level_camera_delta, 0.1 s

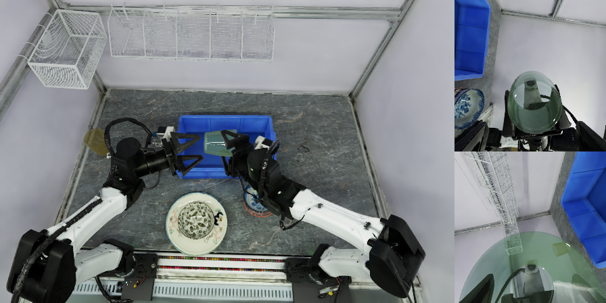R -3 659 411, -56 20 81, -2 97 -25, 78. L -84 660 392, 93 5 38, 0 -99 13, 87. Camera 930, 1 86 50, 100 -1 0

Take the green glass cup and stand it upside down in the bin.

R500500500500500500460 L515495513502497502501
